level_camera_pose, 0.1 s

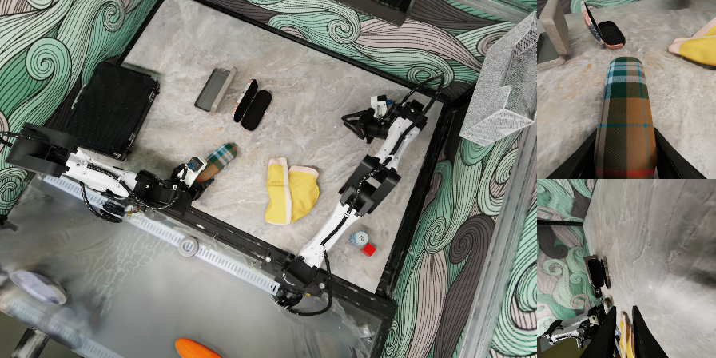R 246 941 427, -71 53 46, 44 85 -29, 20. L -212 989 264, 56 60 57, 70 3 -72, 60. Camera 1010, 0 97 24, 100 0 0
R562735357429553546544585471020 L447747316556560557570503428060

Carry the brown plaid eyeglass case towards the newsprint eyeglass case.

R562735357429553546544585471019 L455734318556560557570501429042
